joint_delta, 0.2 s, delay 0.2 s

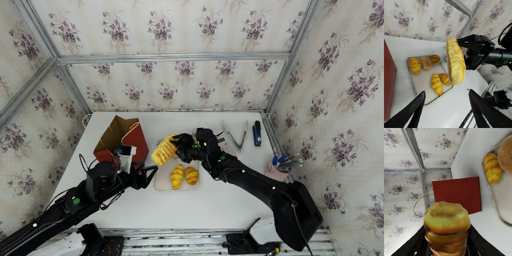R joints 36 81 52 10 -18 86, 315 3 248, 53 80 -29, -18 -23 -96, 56. L joints -46 44 37 -14 -1 -28, 217 89 244, 68 -64 -37, -49 -76 42, 74. Camera -136 -67 862, 66 -1 -75, -2 -100 0

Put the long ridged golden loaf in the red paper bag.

R500500500500500500484 L491497498557479466500
